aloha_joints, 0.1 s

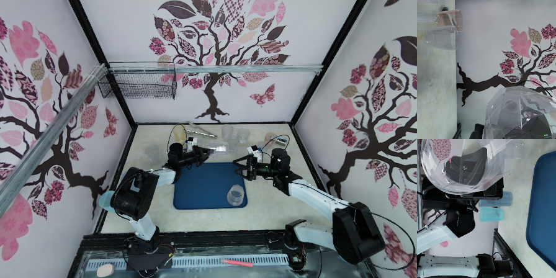R joints 18 70 33 19 -57 67, 261 -74 215, 24 96 -17, 8 -19 -98, 90. L joints -22 98 43 50 48 -85, 359 38 197, 36 -93 -7, 0 -7 100, 8. Camera -132 69 878, 64 -2 -76, -3 -100 1
[-0.388, 1.715, 0.750, 0.879, 0.841, -1.486, 0.09, 0.312, 1.226, 0.572, 0.326, -0.997, 1.169, 1.00]

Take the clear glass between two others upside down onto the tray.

[-0.410, 1.754, 0.663, 1.157, 0.828, -1.635, 0.00, 0.256, 1.185, 0.427, 0.742, -0.857, 1.518, 1.00]
